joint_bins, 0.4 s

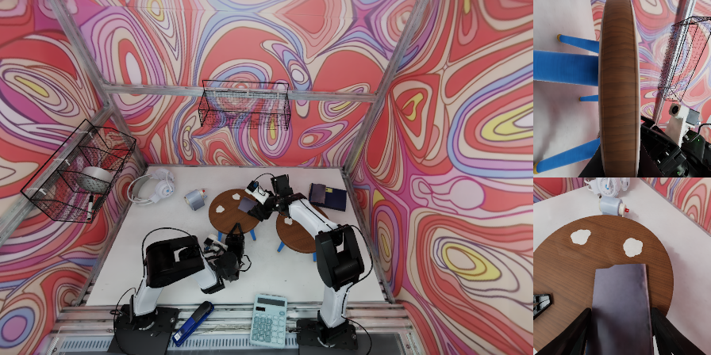R joints 26 108 80 -22 -31 -29, 400 -18 150, 27 70 -66, 92 -40 -4, 68. L joints -63 119 35 86 -63 -88, 313 38 125, 100 3 0, 0 0 100, 20. Camera -117 -80 915, 67 2 -74, 7 -100 4

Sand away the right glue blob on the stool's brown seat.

128 126 126 128 128 128 227 128 128 128 128 128 128 0
